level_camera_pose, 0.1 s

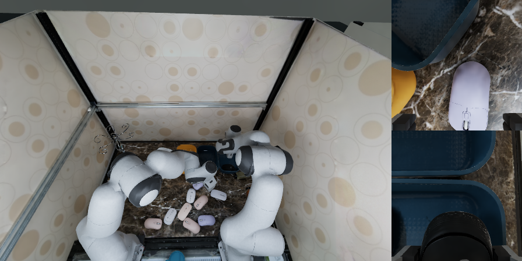R 277 1025 710, 0 99 12, 2 -12 99, 59. L 60 1043 461, -16 97 18, 63 24 -74, 78. Camera 1128, 2 75 66, 100 -3 0
R569756428500599512502488599059 L515761365484597518563524426078

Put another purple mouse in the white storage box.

R569765430500599513502487599019 L517768366485597517563523426078
